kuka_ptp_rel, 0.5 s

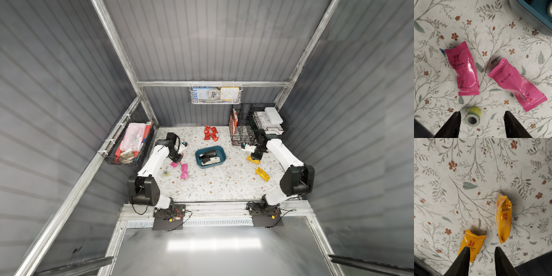R joints 3 91 78 -70 0 -55, 304 -281 141, 10 1 -99, 85 -52 8, 26. L joints -6 85 72 -64 0 37, 305 275 141, 21 -4 -98, -66 -74 -12, 47. Camera -114 66 882, 63 -1 -78, -2 -100 0

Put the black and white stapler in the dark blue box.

R: GRIP(26.0)
L: PTP_REL {A1 0.16, A2 0.05, A3 0.06, A4 0.32, A5 0.22, A6 0.29}
L: GRIP(47.8)
